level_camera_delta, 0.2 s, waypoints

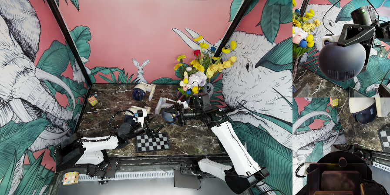R 150 574 326, -86 48 18, 41 86 -30, 69. L 95 600 305, 90 -28 33, 20 -42 -89, 93. Camera 920, 4 79 61, 100 -4 0

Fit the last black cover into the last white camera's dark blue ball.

R500500500500500500459 L521484516499494499501
